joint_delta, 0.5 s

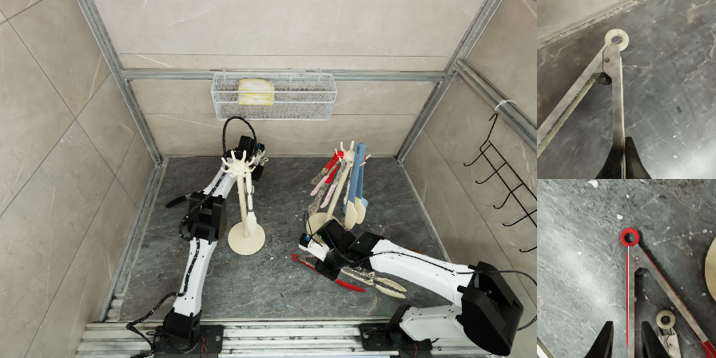R joints 44 78 46 -39 -5 -12, 195 -99 69, 18 28 -94, 84 -55 0, 27. L joints -15 149 139 -50 7 11, 594 120 60, 45 -26 -86, -48 -88 2, 4. Camera -115 85 886, 64 -2 -77, -1 -100 1

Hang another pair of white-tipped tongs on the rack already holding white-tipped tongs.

R500500500500500500501 L499487523490498500496
